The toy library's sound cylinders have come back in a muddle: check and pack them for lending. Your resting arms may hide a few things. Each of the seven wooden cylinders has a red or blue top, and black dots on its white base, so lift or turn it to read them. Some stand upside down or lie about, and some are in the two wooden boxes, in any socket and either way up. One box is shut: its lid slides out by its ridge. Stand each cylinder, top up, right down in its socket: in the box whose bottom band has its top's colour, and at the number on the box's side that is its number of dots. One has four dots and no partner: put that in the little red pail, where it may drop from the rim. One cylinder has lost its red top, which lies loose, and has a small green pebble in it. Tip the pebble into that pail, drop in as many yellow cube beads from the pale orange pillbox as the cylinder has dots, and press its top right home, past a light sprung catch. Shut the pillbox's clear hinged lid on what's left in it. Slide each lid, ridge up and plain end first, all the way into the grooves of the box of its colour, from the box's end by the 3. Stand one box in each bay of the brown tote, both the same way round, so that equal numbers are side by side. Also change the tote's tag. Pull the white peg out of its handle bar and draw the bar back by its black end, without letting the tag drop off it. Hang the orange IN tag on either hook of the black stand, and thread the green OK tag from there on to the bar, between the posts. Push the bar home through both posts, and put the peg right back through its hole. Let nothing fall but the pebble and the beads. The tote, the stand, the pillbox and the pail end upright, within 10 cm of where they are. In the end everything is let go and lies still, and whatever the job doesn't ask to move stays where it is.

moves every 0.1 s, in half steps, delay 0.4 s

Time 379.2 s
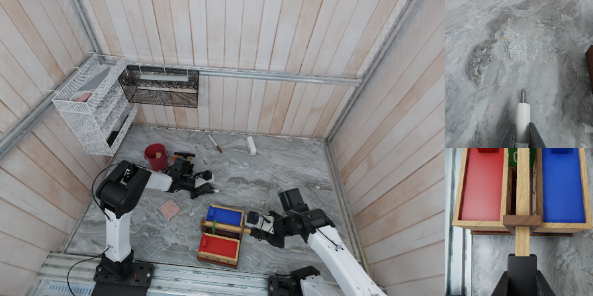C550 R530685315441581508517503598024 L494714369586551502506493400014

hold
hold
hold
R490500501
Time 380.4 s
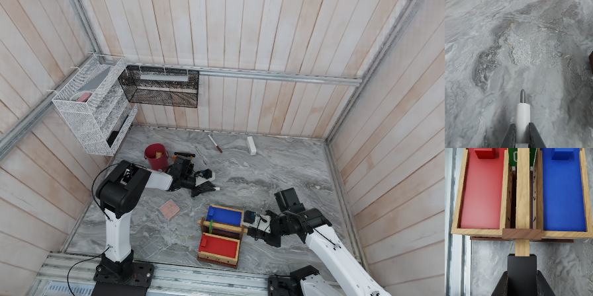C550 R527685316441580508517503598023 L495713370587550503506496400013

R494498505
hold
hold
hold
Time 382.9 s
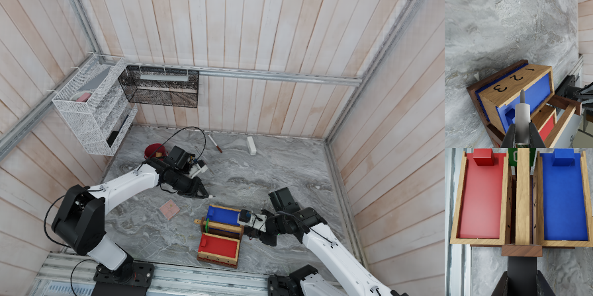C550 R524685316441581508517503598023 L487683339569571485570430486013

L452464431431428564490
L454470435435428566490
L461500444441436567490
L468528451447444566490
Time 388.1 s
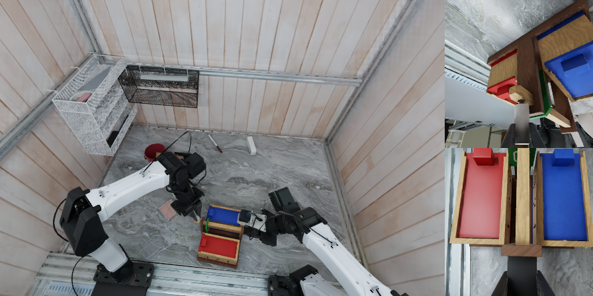C550 R524685316442581508517503598023 L482679316534587465568503573013

L502496498
L502494498
L502494498
L500506500
L500516500498500500490
L500516500
L500508498
L500508500
L500508500
R500500500500500500526 L500508500500502502518
R500500500500500500526 L500508500500502502518
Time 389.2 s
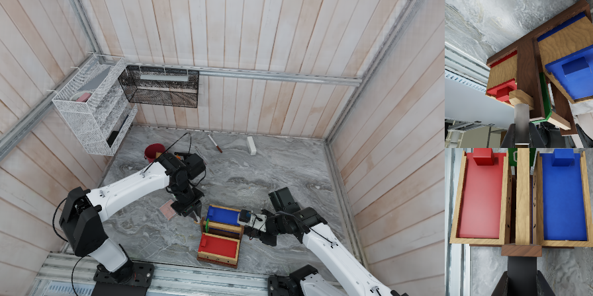C550 R524685316442581508517503598023 L482680316534587465568503573013

R500502496498500500517 L498508500500502502515
R506514481492500497500 L498506502
R507520477487500495500 L498504502
R507520477487498495500 L496504502
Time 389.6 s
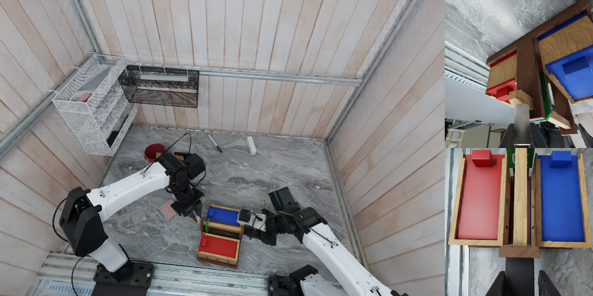C550 R524683319440579511518499598047 L482680316535587464568503573030

R508520479489498495500 L496504502
R506518483489498495500 L496502502
R505514487494498497500 L496502502
R501508494 L496500502
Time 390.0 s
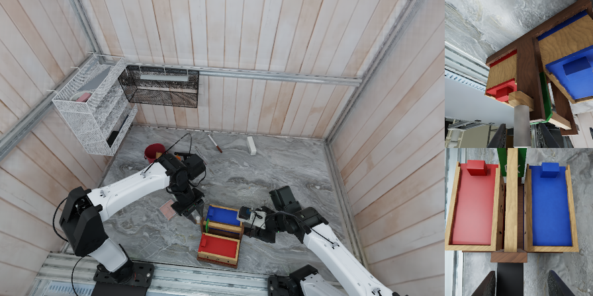C550 R523682319440579512518499598047 L482681316535587464568503573030

R517486490498498498500 L487480508
R531464486498496498500 L477458513500502502500
R537442492 L468440518
R534422500506498503500 L458436523502498500500
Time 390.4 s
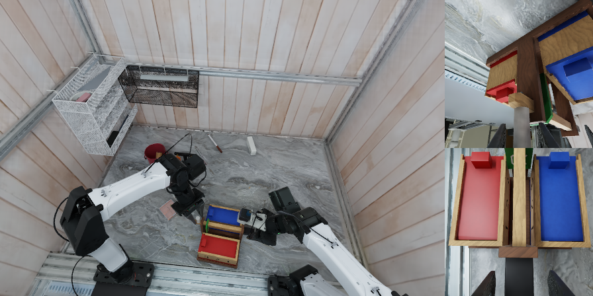C550 R524684317441580508518503598047 L482681316534587464568503573030

R520440498506496503500 L463458510
R511466491504496502500 L474476499
R503484490 L485486494
R502486498 L492486497
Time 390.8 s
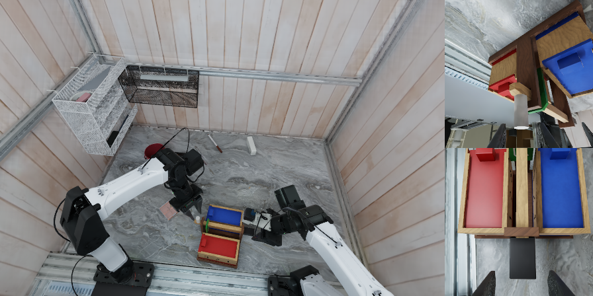C550 R529679316442581508519504598047 L479674319535587465569502573030

R500486502 L496486500
R499486506 L496486502
R499486506 L496486502
R499488506 L498488502
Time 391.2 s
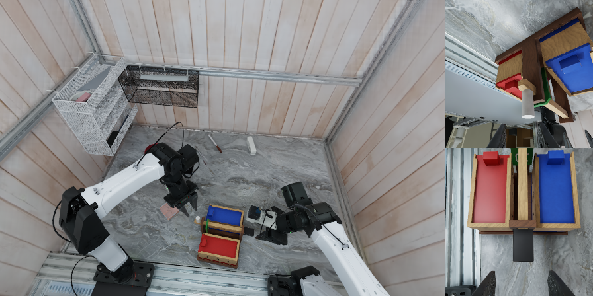C550 R531676315442581506518505598047 L476673319533587463569505572030

R500494504 L498492500
L500494500
hold
hold
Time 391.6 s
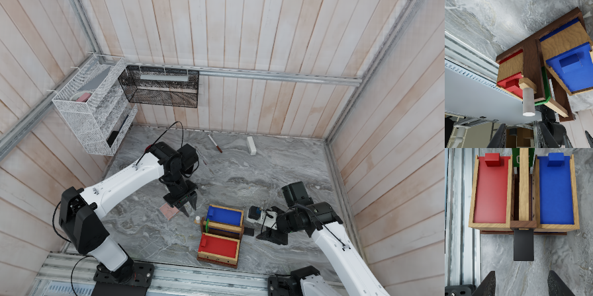C550 R531675315442581508517503598047 L476672319533587464569504573030

hold
hold
hold
hold
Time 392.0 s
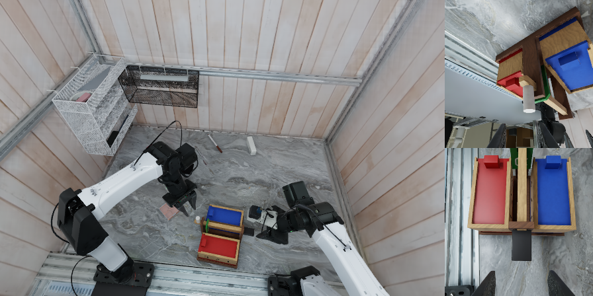C550 R531675315442581508518503598047 L476671319534587464569503573030

hold
hold
hold
hold
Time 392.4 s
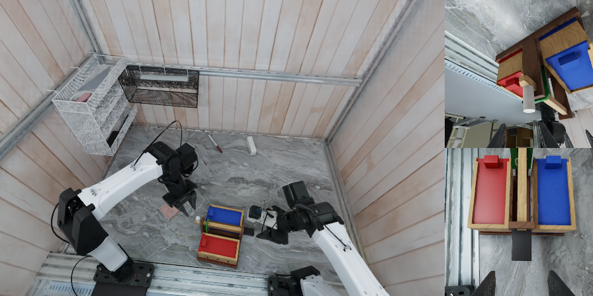C550 R531675315442581508518503598047 L476671319534587464569503573030

hold
hold
hold
hold
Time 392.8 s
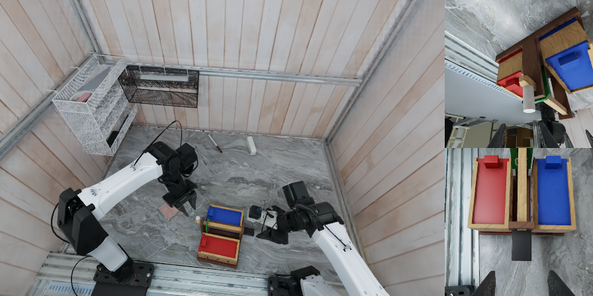C550 R531675315442581508518503598047 L476671319534587464569503573030

done
